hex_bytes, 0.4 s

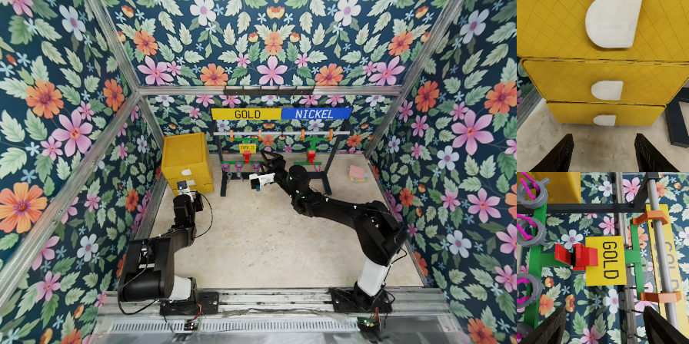R 22 605 563, -61 -6 79, 4 -100 -4, 71. L -293 767 502, -21 36 91, 97 0 23, 54. Camera 886, 0 77 63, 100 0 0

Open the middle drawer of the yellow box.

8008008008008008003058218068177F98097FC61D
